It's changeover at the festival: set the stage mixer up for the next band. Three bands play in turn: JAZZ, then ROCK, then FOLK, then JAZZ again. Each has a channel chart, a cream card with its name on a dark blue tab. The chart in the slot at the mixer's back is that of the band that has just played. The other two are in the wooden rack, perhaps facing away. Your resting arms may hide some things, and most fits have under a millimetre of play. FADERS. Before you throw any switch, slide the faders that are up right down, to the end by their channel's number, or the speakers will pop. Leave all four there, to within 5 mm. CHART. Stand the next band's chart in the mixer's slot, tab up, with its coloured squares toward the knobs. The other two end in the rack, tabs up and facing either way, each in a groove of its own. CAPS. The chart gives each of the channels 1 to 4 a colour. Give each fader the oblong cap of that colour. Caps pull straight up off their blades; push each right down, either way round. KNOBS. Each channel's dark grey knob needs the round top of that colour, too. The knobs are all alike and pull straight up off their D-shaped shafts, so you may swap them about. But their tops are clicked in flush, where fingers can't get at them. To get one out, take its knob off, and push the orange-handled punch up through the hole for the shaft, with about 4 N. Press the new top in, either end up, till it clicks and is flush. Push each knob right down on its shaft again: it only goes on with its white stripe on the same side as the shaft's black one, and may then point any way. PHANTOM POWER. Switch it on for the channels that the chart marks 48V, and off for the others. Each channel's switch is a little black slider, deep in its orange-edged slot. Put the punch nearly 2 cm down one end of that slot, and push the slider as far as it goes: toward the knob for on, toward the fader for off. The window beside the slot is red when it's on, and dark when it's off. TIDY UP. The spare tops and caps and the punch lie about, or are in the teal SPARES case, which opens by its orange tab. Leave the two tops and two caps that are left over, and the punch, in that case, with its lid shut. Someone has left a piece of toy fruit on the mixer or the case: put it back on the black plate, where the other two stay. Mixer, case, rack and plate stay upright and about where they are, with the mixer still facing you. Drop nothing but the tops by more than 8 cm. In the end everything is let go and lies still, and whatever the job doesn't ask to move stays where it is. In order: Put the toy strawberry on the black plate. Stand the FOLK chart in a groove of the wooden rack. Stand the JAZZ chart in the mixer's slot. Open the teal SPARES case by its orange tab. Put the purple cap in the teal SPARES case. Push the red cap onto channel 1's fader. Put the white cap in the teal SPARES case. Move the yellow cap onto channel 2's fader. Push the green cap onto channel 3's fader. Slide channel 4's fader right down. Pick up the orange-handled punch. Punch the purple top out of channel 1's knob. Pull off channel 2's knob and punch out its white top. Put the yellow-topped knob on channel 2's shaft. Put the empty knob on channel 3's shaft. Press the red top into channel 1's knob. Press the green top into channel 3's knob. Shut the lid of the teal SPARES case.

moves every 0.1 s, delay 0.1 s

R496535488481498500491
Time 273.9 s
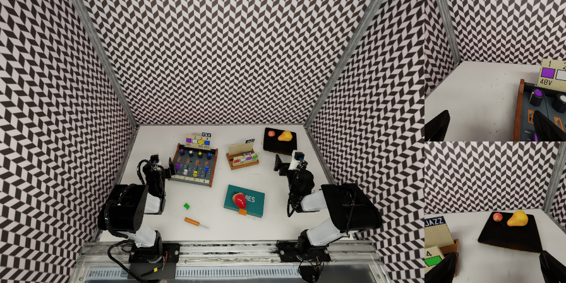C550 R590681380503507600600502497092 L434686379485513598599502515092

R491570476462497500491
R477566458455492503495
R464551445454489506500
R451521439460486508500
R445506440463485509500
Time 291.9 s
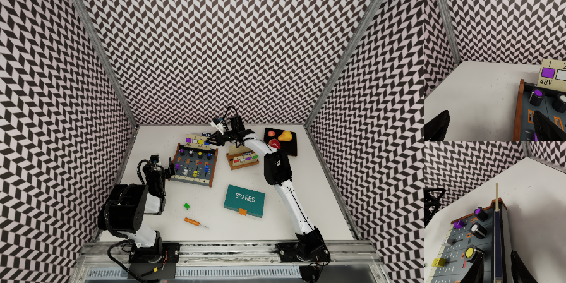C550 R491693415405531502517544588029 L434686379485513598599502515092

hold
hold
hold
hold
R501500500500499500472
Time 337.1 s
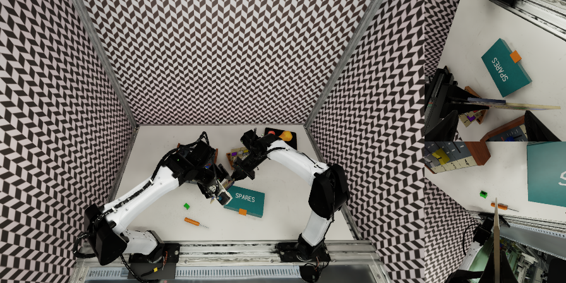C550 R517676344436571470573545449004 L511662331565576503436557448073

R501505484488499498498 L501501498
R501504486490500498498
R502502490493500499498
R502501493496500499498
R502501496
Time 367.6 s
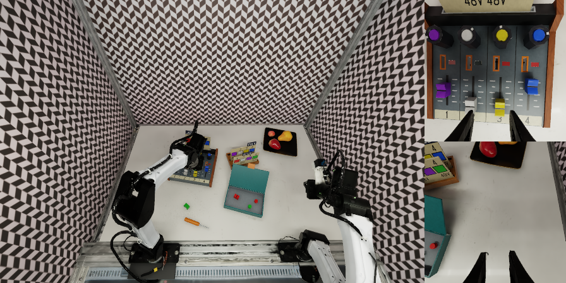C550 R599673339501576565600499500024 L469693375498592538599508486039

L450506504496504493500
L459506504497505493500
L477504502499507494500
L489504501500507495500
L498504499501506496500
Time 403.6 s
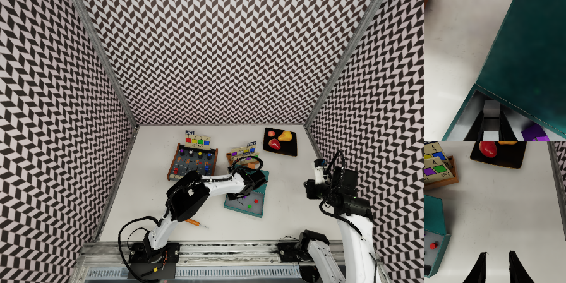C550 R599673339501576565600499500024 L525714347491594533597500526016

hold
L500499500500500500516
L500499500500500500516
L500499500500500500514
hold
hold
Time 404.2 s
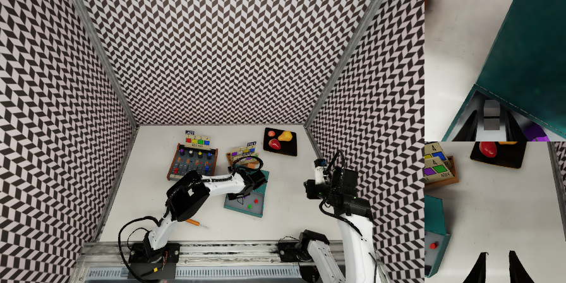C550 R599673339501576565600499500024 L525714347491594533597500526031

hold
L501494498
L501489496
L499476494499502500500
L498464493500504500500
L487456501500510501500
L475451508501517501500
L457456518501521501500
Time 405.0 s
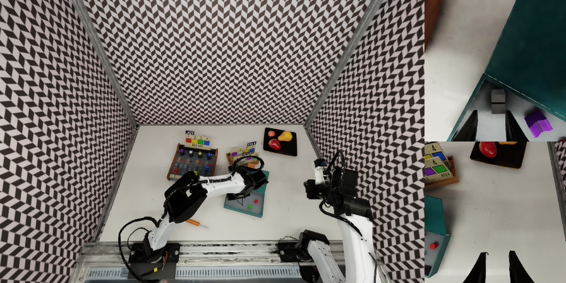C550 R599673339501576565600499500024 L523706345492594533598502518031

L439467525500523502500
L433477531499524502500
L437481533500525500500
L444485532501524496500
L447487531501521494500
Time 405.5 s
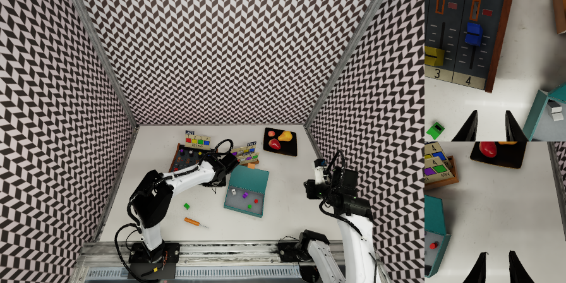C550 R599673339501576565600499500024 L492698356493594533600508499031

L456492528502518493500
L465495525502515492500
L482498517503514493500
L493498513503512493500
L503494509504510494500
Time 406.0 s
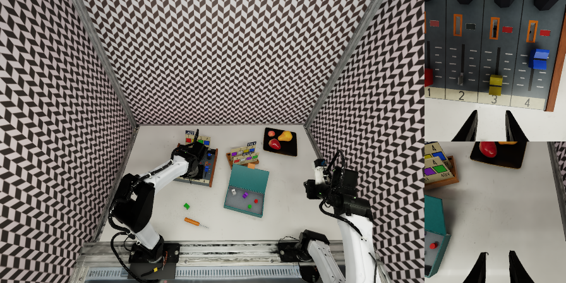C550 R599673339501576565600499500024 L474700364498595530599505489031

L507491507504508494500
L508490506504505494500
L506490506504504495500
L505490505504503495500
L505490505504502495500
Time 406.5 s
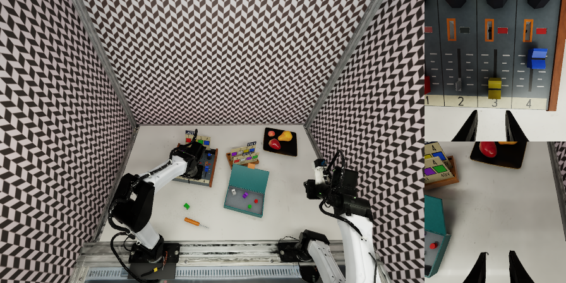C550 R599673339501576565600499500024 L475699364502595531598504483031

L504491504503501495500
L503495503502501497500
L502498502
hold
hold
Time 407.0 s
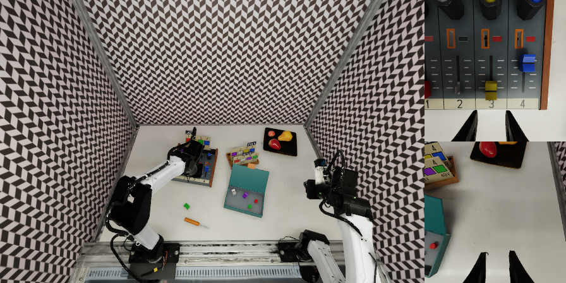C550 R599673339501576565600499500024 L476697365506594534598500482031

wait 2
L499506502500499500509
L499511504500499500509
L499516506500499500505
L499519506
L500521506
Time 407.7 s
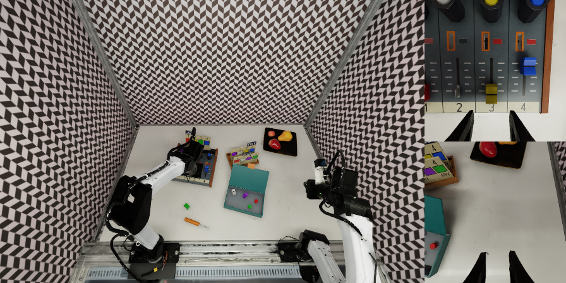C550 R599673339501576565600499500024 L476698366507593535598500482039

L500519505
L500517504
L500514503
L500515502
L500516502
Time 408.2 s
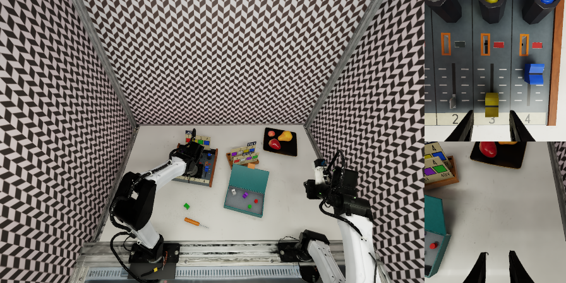C550 R599673339501576565600499500024 L476702369507593536598500482039

L499517502
L499514501
L499511500
L499509499
L499509498
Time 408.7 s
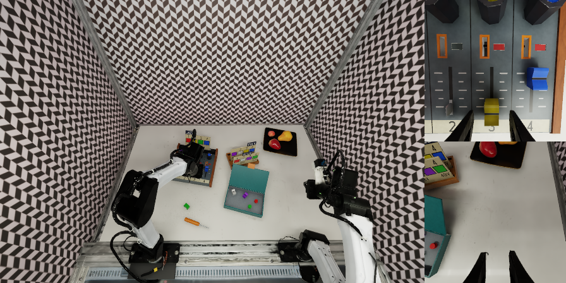C550 R599673339501576565600499500024 L476704369507593536598500482039

L499509498
L499509498
L499506498
L499503499
hold
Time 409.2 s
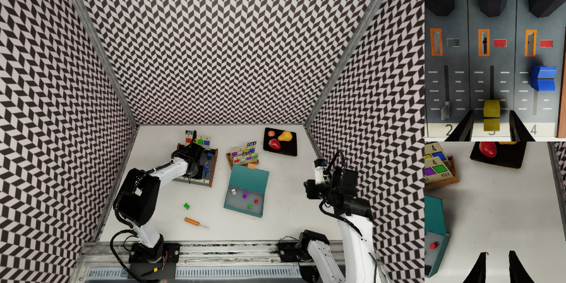C550 R599673339501576565600499500024 L476707369506594534598500482039

hold
hold
L500499500500500500461
L500499500500500500461
L500499500500500500484
L500500500500500500486
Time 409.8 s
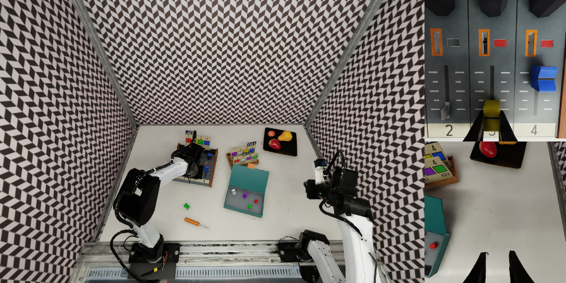C550 R599673339501576565600499500024 L476707369506594534598500482016

L500500500500500500485
L500499500500500500486
L501496501
L501493503501500500490
L501486503
L502479503
L501477502
L500477500500500500490
L500481499
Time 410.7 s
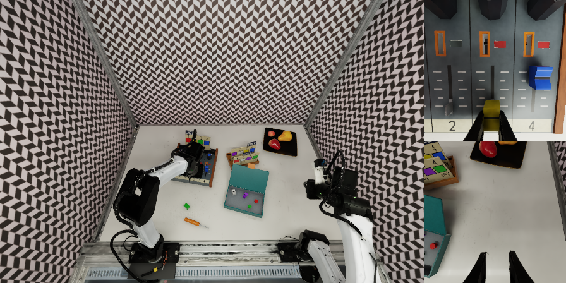C550 R599673339501576565600499500024 L476705369505594532598501482016

L500483500
L501485501
L501485502503500499490
L502485503503500499490
L502485503503500499490
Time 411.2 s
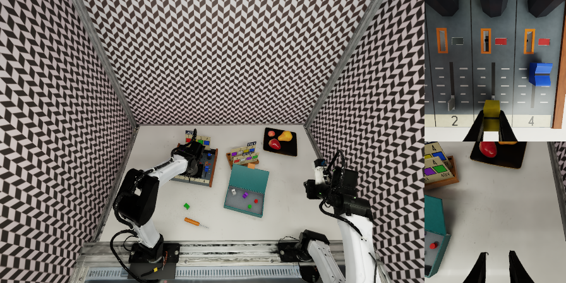C550 R599673339501576565600499500024 L476704368504595531598501482016

L502486503503500499490
L501491503
L501497501
L500500500
hold
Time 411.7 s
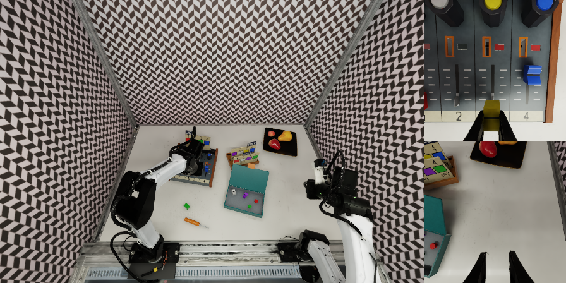C550 R599673339501576565600499500024 L476700369506594534598500482016

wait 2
L494501500498500501490
L488502500495500502490
L481502503492500502490
L477504505490500502490
L479509504489501502490
L484512498489502502490
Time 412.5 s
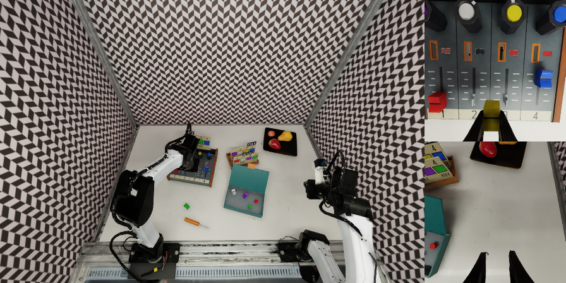C550 R599673339501576565600499500024 L469697373503595530599501485016

L488514495490503501490
L491514495491503500490
L492514497491502500490
L492514498492501500490
L493513497492501500490
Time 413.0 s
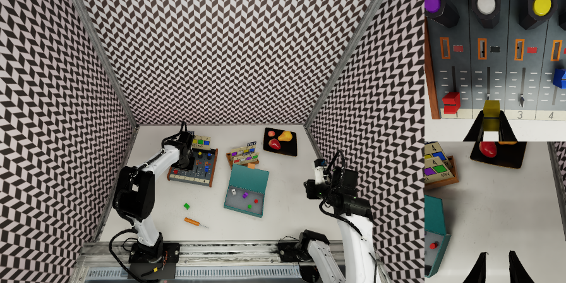C550 R599673339501576565600499500024 L465699373502597524599502484016

L495514496493501500490
L497515496494501500490
L499514496495501500490
L500513496496501499490
L500512496496501499490
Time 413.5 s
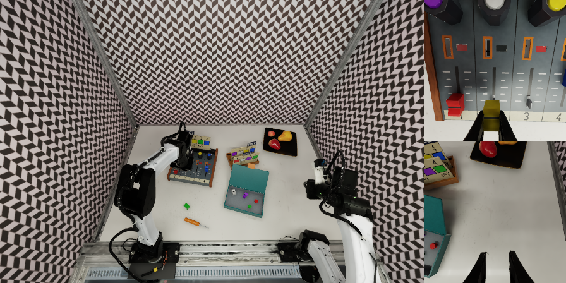C550 R599673339501576565600499500024 L463700373501598521599502483016

L500512496496501499490
L499512496496500499490
L499512496496500499490
L499511496496500500490
L500508497
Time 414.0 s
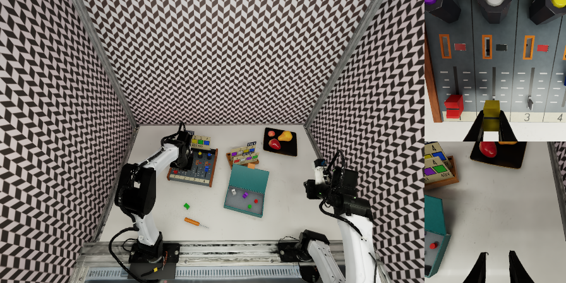C550 R599673339501576565600499500024 L463701373502598520599501483016

L500505497
L500502498
L500501498
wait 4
L501501499
L501502499
L501503499
L501504500
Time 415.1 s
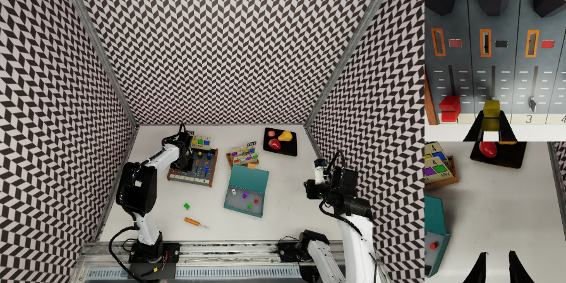C550 R599673339501576565600499500024 L463703372502598517598501483015

L500504500
L500504500
L500504498504500499490
L499504494508500498490
L498504492511500498490
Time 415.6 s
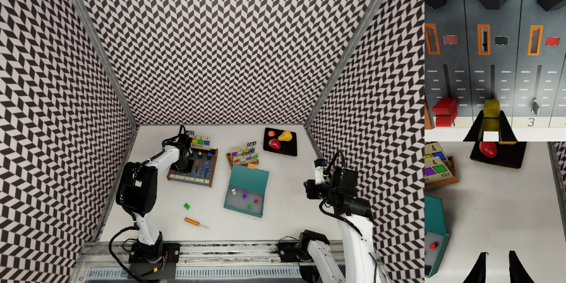C550 R599673339501576565600499500024 L463706371503598520598500483016

L497502491512500498490
L497502491507500500490
L497503492
L497505491
L498503495500499502490
